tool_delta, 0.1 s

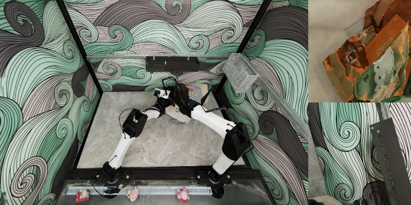R 69 554 603, -45 22 86, 25 -90 36, 4. L 215 684 664, 86 -3 51, -2 100 10, 12. Camera 887, 0 76 65, 100 0 0

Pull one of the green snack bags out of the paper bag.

R500500500500500500496 L500500500500500500497
